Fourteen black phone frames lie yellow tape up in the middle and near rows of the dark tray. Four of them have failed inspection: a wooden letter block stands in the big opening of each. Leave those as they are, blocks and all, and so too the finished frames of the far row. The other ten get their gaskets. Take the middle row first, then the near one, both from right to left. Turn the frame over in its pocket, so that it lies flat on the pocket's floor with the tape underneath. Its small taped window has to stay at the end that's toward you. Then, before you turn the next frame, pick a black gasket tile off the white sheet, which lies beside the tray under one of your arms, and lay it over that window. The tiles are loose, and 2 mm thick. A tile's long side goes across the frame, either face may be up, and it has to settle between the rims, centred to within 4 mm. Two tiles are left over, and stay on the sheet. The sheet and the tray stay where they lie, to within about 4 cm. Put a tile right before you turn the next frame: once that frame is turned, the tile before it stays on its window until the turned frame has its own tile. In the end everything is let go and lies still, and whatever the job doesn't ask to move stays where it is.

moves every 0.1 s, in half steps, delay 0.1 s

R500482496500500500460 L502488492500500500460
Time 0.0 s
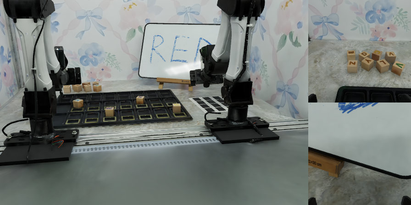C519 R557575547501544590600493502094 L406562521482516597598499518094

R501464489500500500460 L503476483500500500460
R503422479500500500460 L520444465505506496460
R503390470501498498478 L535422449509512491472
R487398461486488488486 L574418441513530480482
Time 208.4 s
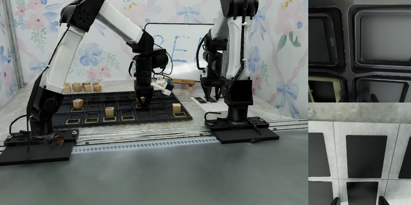C519 R563591521501600499597499525043 L489588492499600508515508401027

R500506512
R501506510
R502506508
R502506508
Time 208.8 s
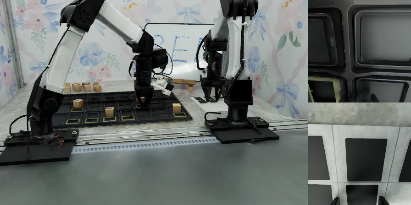C519 R563592522501600500597499525043 L489588492499600508515508401027

R502504505
R502502505
R503502504
R503502504
hold
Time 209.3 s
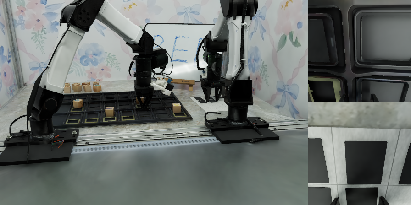C519 R563592522500600500597500525043 L489588492499600508515508401027

hold
hold
hold
R500502500498500499480
R500500500498500499480
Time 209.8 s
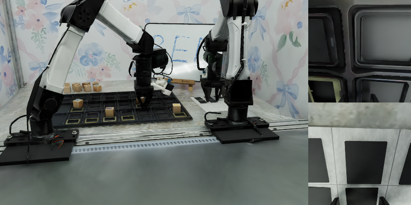C519 R563592523500600501597500525036 L489588492499600508515508401027

R501502498498500499488
R501502498498500499494
R500500500500500500494
R500500500500500500494
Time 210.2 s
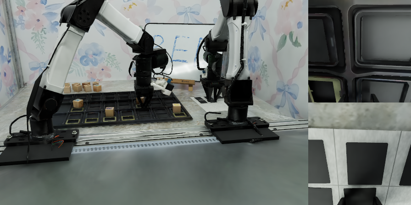C519 R563592523500600501597500525030 L489588492499600508515508401027

R500502500500500500504
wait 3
R501482498 L500480500
R501462498 L500460500
R498416499 L496414503501496494500
R495370497501498498500 L495372504501492487500
R453370469503476499500 L481368505504478463500
R414392433503454499500 L465380506504466443500
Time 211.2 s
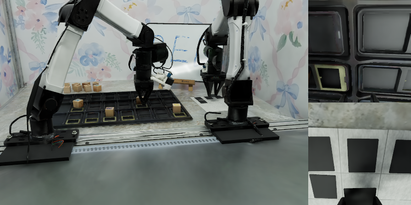C519 R563580525501600503597499526030 L489577493502600509517508402027

R380442394494434499500 L451408502504458431500
R374476381491424500500 L460430505503456424500
R381494385492422498500 L481436514510460416500
R383496393496422500500 L489428519516462410500
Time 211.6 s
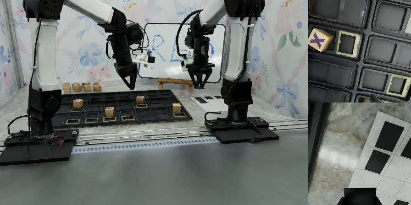C519 R542575510501600501578499562030 L475567492529595513541500409027

R382492404499422502500 L488416525523466405500
R384490408501422503500 L488404530529470404500
R382492409501422503500 L484398532538476404500
R379494409501422503500 L481392530543482407500
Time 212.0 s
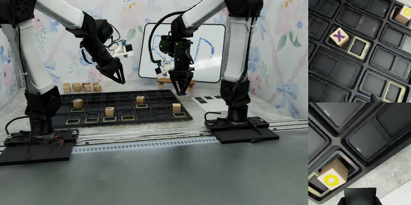C519 R522576494501600500543500590030 L467561494558576531558488419027

R371496414500424504500 L474384529552490412500
R367492419502428505500 L470376529558498416500
R375496425502438508500 L470374525563506428500
R386504429501446507500 L470376517565512440500
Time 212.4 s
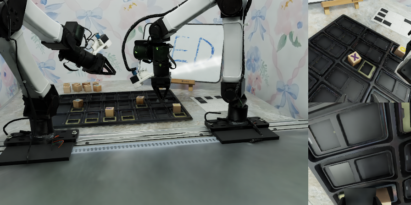C519 R502579480502600499503501600030 L458552498575543551563481425027

R423524453502464505500 L479386509559516455500
R449542472502478505500 L486396501554518468500
R473542487502490505500 L491412495547518478500
R485538494502496505500 L491428492540518486500
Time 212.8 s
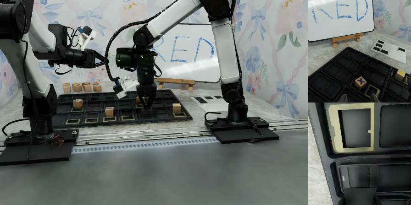C519 R493585474502600500488501599030 L453543501581519556559485420027

R491524495 L494450490528514491500
R491514495 L501462489522512494500
R492504493 L504472489516510495500
R495498493 L503480490511506497500
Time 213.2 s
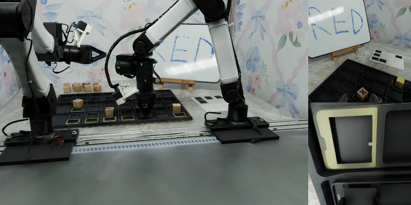C519 R491590474500600500488500599030 L452537501584510554554492416027

R499496493 L502484492508504498500
R500494491 L502484492508504498500
R502494492 L501486494508504498500
R503494490 L500488496505502498500
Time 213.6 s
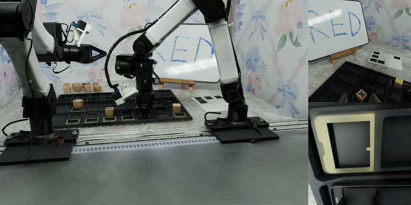C519 R491590474500600500488499599030 L452536500585508552553493415027

R502494492 L499492497
R504494493 L501496498
R504494497
R504494497
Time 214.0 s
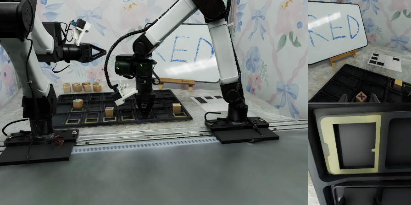C519 R491590473500600500487500599030 L452535500585506552552495415027

R503494499
R501494498
R500494500
R497494501
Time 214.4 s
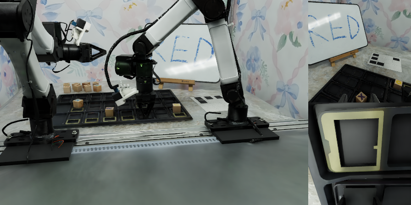C519 R492590473501600500487500599030 L452535500585506552552495415027

R497494501
R497496501
hold
hold
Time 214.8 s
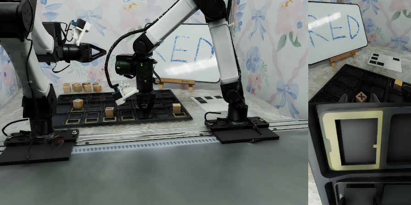C519 R492590473500600500487500599030 L452535500585506552552495415027

hold
hold
R498500499500500500514
R498500499500500500506
hold
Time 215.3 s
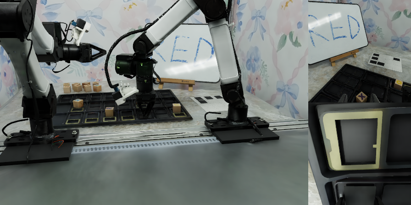C519 R491590473500600500487500599040 L452535500585506552553494415027

hold
hold
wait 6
R499482502
R499464502
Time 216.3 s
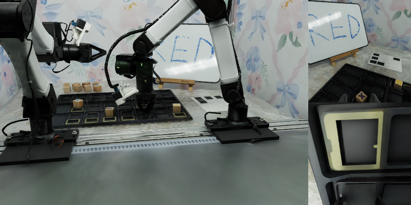C519 R492590473501600500487500599037 L452535500585507552553494415027

R479440504
R460424505501498503500
R433456509501496503500
R424502508499494497500
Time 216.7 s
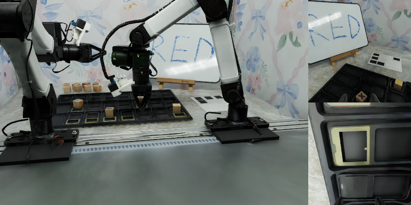C519 R484578474495600502486498599037 L452535500585507552553494415027

R439552507499494490500
R458576506498496487500
R479566504498498492500
R481550505
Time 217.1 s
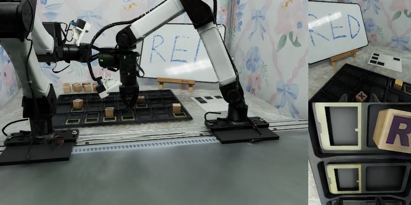C519 R477586475501600500484500599037 L452535500585507552553494415027

R483536506
R488534505
R494532503
R499530502
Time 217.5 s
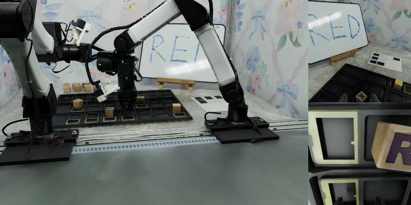C519 R474588475498600501484499599037 L452535500585507552553494415027

R503528502
R506528501
R506528501498498495500
R506526501498498495500
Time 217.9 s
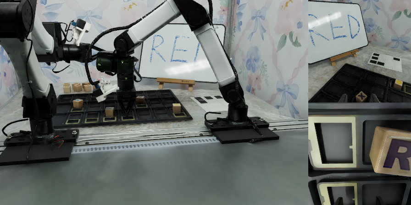C519 R474588476498600501484499599037 L452535500585507552553494415027

R507524499
R506514501
R501504503
hold
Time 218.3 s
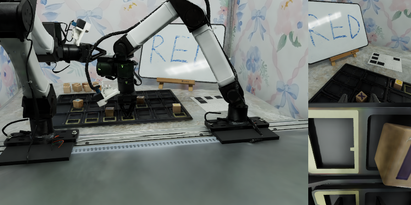C519 R475591475500600500484500599037 L452535500585507552553494415027

hold
hold
hold
R500498500500500500463
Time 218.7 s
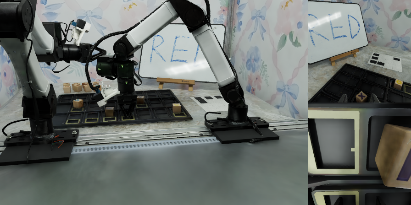C519 R475592475500600500483500599037 L452535500585507552553494415027

R500498500500500500463
R499498502502500501483
R500498500500500500489
R498498499500500500489
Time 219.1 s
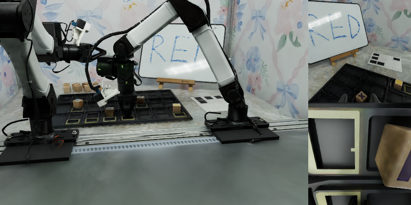C519 R475592475500600500483500599011 L452535500585507552553494415027

R500498500500500500489
L500498500
hold
R498478499
R498460499
R499414502500502504490
R502376501500506509490
R512370502494516531490
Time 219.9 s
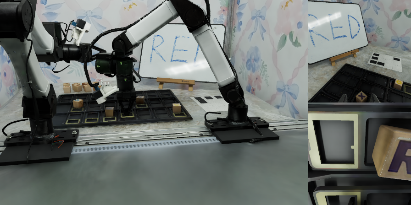C519 R474586476501600500483500599011 L452535500585507552553494415027

R520376502490524554490
R529404502484532569490 L507500499501504498500
R517426503481532579490 L517502498503508499500
R497434501482528586490 L530506496504514497500
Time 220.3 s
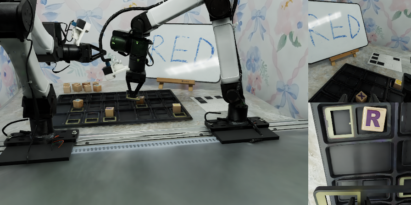C519 R483571477476597498496501600011 L453535500585506552552494415027

R483430502484524594490 L541510493505520496500
R477418503487520601490 L553514491507528492500
R476406507490516604490 L563516485508534491500
R476398507495510607490 L574516482510540490500
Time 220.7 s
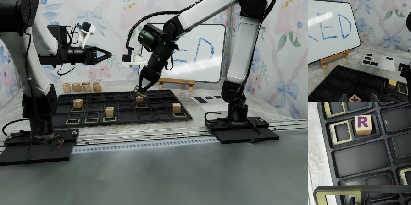C519 R488567477441581498509508599011 L460539499591505541542492409027

R477390508500504607490 L578510479513542489500
R484386507505498606490 L576504478515542490500
R489378508510494604490 L573496481518540489500
R491378504516488594490 L567488487520536488500
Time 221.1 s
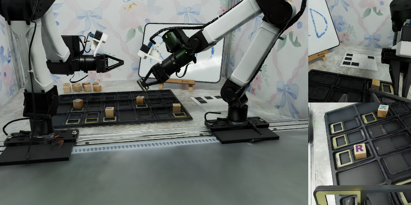C519 R489560480413550502511514598011 L473544496598501521521490403027

R494382499522486583490 L561490488518534489500
R494390494524486568490 L554490489514526492500
R498404492522486556490 L549490491513520493500
R500416491519488547490 L542488494510512494500
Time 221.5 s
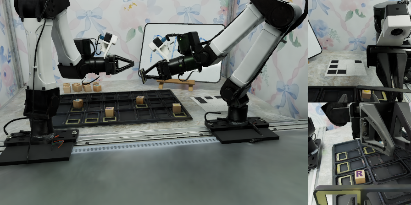C519 R489551481403523502505510599011 L482544495600496506506495400027

R505432491519488540490 L537492500506508497500
R506450490513490530490 L528496504
R506458490511492522490 L521498507
R503462490508494518490 L513502510
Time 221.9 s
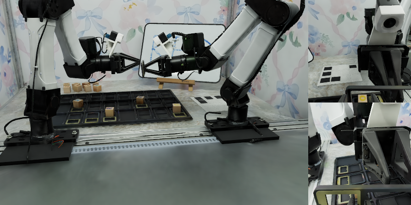C519 R489546481401511500501505600011 L486543493600495501501498400027

R503470490506496515490 L510506510
R503476490505496512490 L508506511
R505480491502496508490 L508506511
R504484493502498508490 L506506510
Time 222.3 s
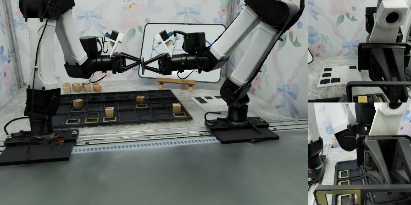C519 R489544481400508499499503600011 L487542493600495501501498400027

R503486495503498506490 L507506508
R502490497 L505506507
R500492500 L503502504
R500496500
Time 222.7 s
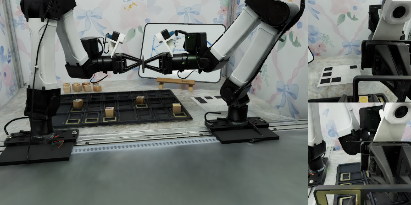C519 R490543480400505498498502600011 L487543494600495502502497400027

hold
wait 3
L509498500501500498494
L516498500501500498494
L521498500
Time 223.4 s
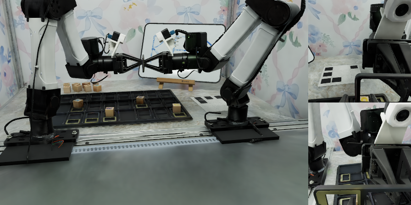C519 R490542480400505498498502600011 L489543494600495502502497400022

L518498501
L510498503
L504500505
hold
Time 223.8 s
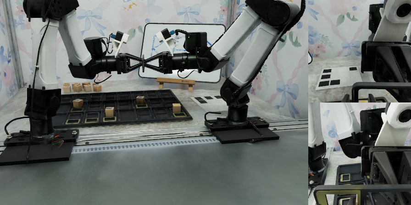C519 R490542480400505498498502600011 L491543494600495502502497400022

hold
hold
hold
L500500500500500500479
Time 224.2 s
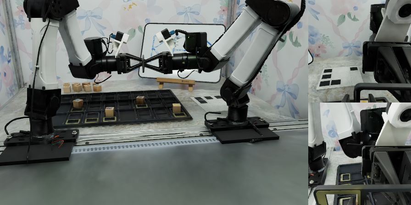C519 R490543480400505498498502600011 L491543494600495502502497400022

L500500500500500500479
L500498500502500501493
hold
hold
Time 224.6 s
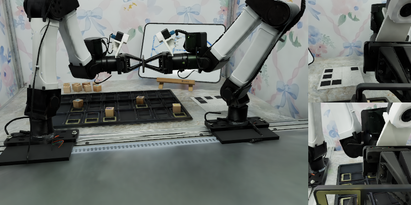C519 R490543480400505498498502600011 L491543495600495503503498400005

hold
hold
hold
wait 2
R499498502500500500521
